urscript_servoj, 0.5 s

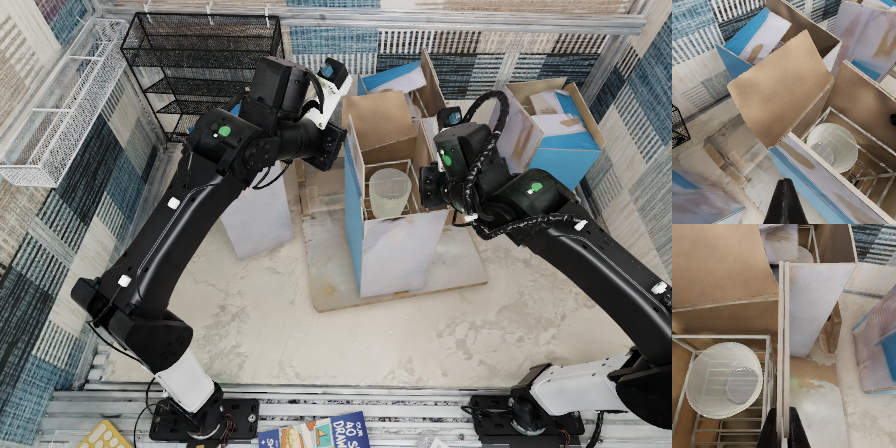R joints 38 78 85 -47 23 18, 341 -129 310, 79 11 -60, 15 -99 1, 6. L joints -34 95 118 -58 2 3, 367 46 377, 63 -49 -60, -62 -79 0, 0. Camera -138 40 861, 56 1 -83, -1 -100 -2
servoj([0.6696, 1.3581, 1.4864, -0.8240, 0.4083, 0.3104]) # right
rq_move(238) # right
servoj([-0.6018, 1.6641, 2.0579, -1.0152, 0.0392, 0.0441]) # left
rq_move(255) # left

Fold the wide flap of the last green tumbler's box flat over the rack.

servoj([0.6656, 1.3610, 1.4893, -0.8246, 0.3904, 0.3101]) # right
rq_move(255) # right
servoj([-0.7424, 1.9811, 2.4899, -1.2555, -0.0770, -0.0726]) # left
